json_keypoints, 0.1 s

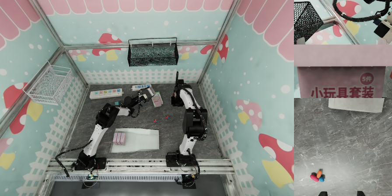R 368 -316 120, 16 1 -99, -8 -100 -2, 29. L 468 -120 180, 36 -86 36, -60 -51 -62, 65. Camera -152 -93 922, 60 0 -80, -3 -100 -2
{"right": {"points": [348.8, -316.5, 238.0, 370.0, -291.3, 120.0, 365.9, -339.9, 119.0]}, "left": {"points": [424.5, -16.4, 137.4, 442.1, -141.4, 154.1, 493.4, -98.4, 206.3]}}

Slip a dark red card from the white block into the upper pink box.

{"right": {"points": [368.5, -323.9, 247.5, 408.1, -303.3, 133.4, 385.8, -347.2, 128.4]}, "left": {"points": [424.5, -16.4, 137.4, 443.2, -140.3, 155.4, 492.0, -99.5, 205.0]}}
